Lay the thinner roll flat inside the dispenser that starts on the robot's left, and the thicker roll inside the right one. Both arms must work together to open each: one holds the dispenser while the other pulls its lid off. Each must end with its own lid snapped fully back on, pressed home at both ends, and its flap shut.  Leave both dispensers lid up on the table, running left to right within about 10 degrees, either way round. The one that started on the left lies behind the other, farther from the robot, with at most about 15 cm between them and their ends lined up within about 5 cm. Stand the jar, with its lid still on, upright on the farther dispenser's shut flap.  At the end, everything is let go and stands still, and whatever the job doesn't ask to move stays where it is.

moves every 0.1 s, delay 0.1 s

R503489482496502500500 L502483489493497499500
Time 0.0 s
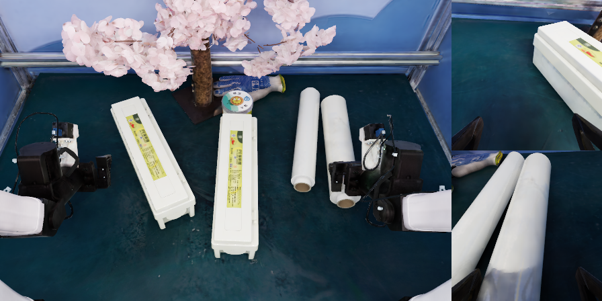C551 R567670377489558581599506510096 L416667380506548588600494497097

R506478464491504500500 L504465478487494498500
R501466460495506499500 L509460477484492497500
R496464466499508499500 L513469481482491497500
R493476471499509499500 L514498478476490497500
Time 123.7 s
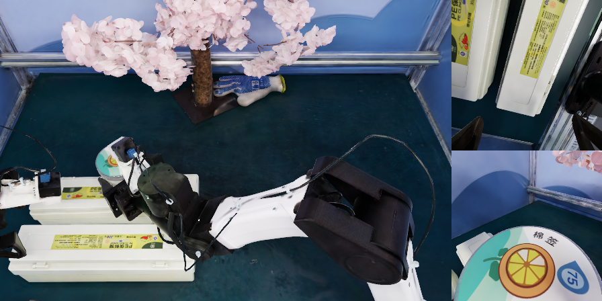C551 R443643355430521569570500571075 L406646324515599504533499405097

hold
R501502500
hold
R500506500
R499511501
R499514501
R499518501
R500523501
R500529501
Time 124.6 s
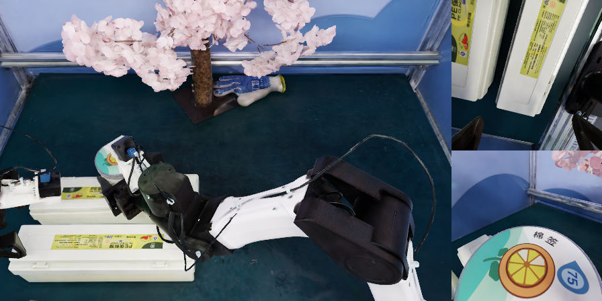C551 R443641355430518569570501571075 L406646324515599504533499405097

R501532501498500496522
R500532501498500495522
R501531500498500495520
R501534500497500494500
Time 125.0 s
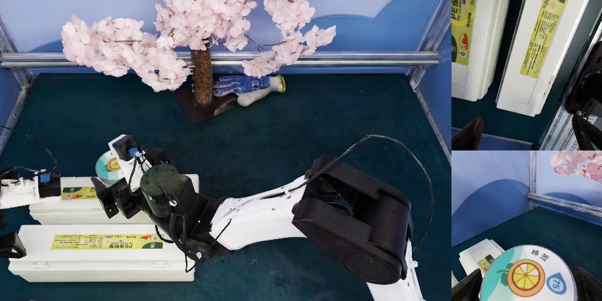C551 R443640355429514569570502571096 L406646324515599504533499405097

R501537500496500492500
R502539500496500492500
R513534490496500492500
R524523480496501493500
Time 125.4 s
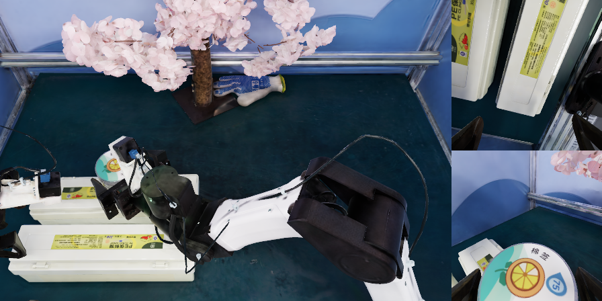C551 R444646355430518569570501571096 L406646324515599504533499405097

R525505478498501497500
R524479474
R522463476502501506500
R523464477502501506500
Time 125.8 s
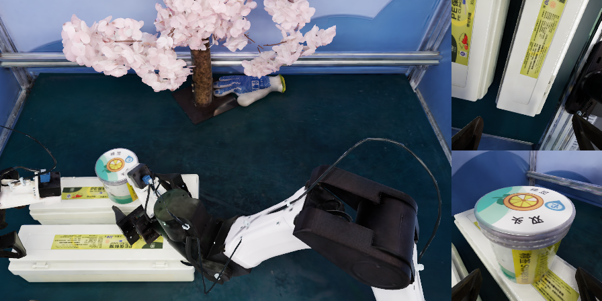C551 R453652346431526568570497572096 L406646324515599504533499405097

R515473485501501506500
R512480488500501505500
R511484490500501504500
R513484488500501504500
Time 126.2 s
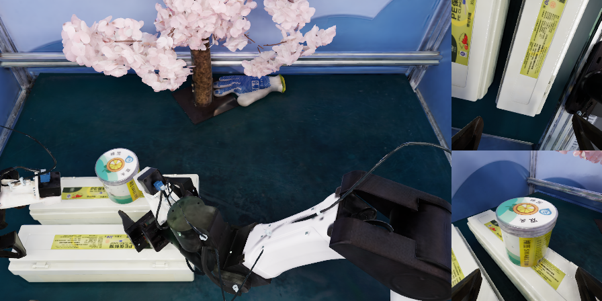C551 R457649342431524568570497572096 L406646324515599504533499405097

R511480489500501504500
R509480491500501505500
R508482493500501504500
R508486493500501503500
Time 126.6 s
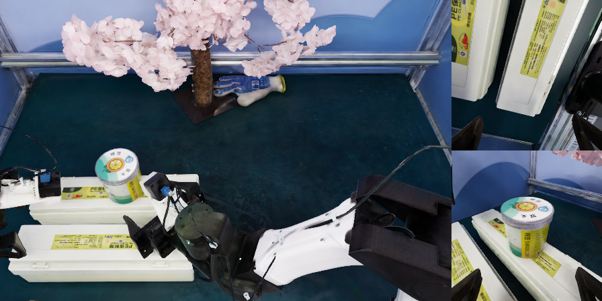C551 R460646338431523568570498572096 L406646324515599504533499405097

R508487492500501503500
R508487492499500503500
R506487494499501503500
R504487497499501503500
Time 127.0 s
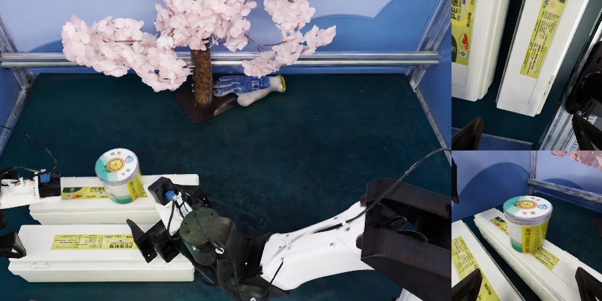C551 R462646337430523568570497572096 L406646324515599504533499405097

R503489498
R503491499
R503491499
R502490499
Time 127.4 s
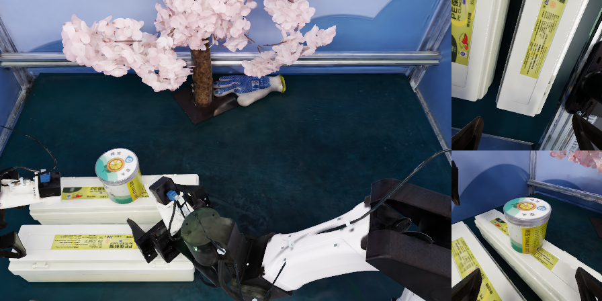C551 R462645336431523568570498572096 L406646324515599504533499405097

R502492499
R501495499
hold
hold
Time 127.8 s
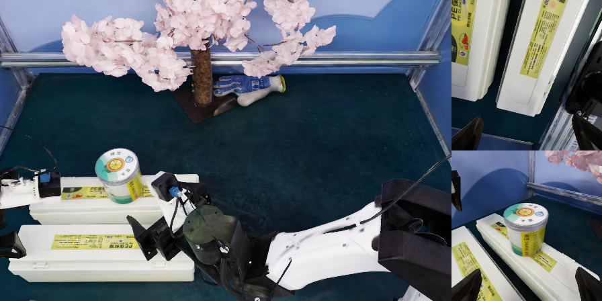C551 R463642336431522569570500571096 L406646324515599504533499405097

hold
hold
hold
hold
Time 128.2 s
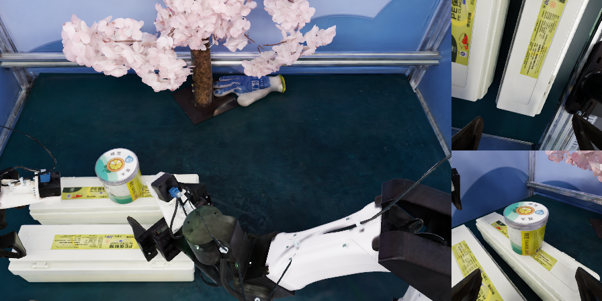C551 R463643336431522569570500571096 L406646324515599504533499405097

hold
hold
hold
hold
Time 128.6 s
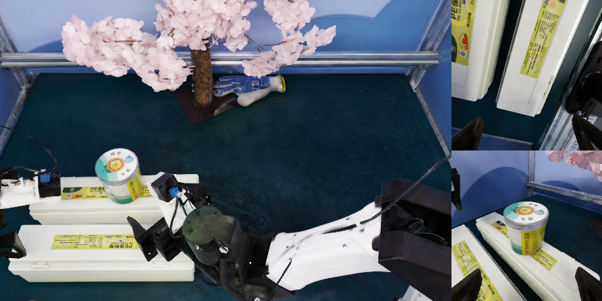C551 R463643336431522569570500571096 L406646324515599504533499405097

hold
hold
hold
hold
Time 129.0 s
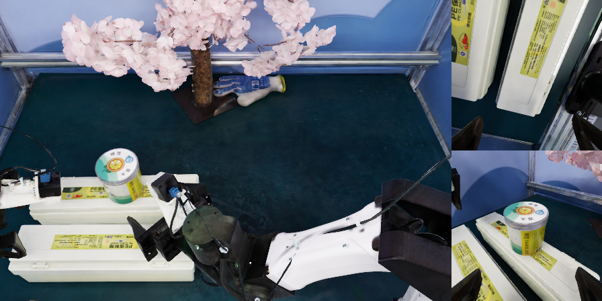C551 R463643336431522569570500571096 L406646324515599504533499405097

hold
hold
hold
hold
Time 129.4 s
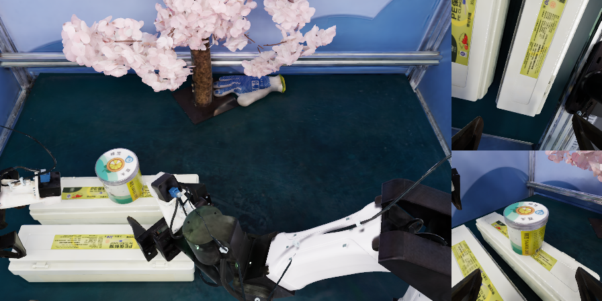C551 R463643336431522569570500571096 L406646324515599504533499405097

done
